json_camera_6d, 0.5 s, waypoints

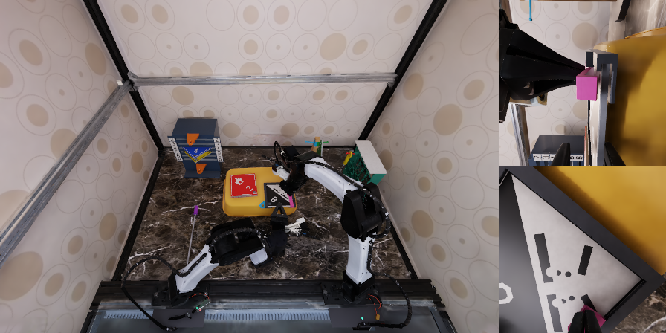R 172 109 920, -9 53 84, 76 -51 40, 0. L 126 175 880, 14 -77 63, 2 63 77, 28. Camera 879, -1 -64 -77
{"right": {"position": [0.172, 0.109, 0.920], "rotation": [-0.643, -0.677, 0.358, 0.761, -0.511, 0.400], "gripper": 0.000}, "left": {"position": [0.126, 0.175, 0.880], "rotation": [0.990, 0.096, -0.107, 0.023, 0.635, 0.772], "gripper": 0.028}}

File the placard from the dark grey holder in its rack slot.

{"right": {"position": [0.174, 0.122, 0.924], "rotation": [-0.656, -0.645, 0.391, 0.751, -0.514, 0.413], "gripper": 0.000}, "left": {"position": [0.132, 0.175, 0.896], "rotation": [0.988, 0.116, -0.097, 0.000, 0.639, 0.770], "gripper": 0.000}}
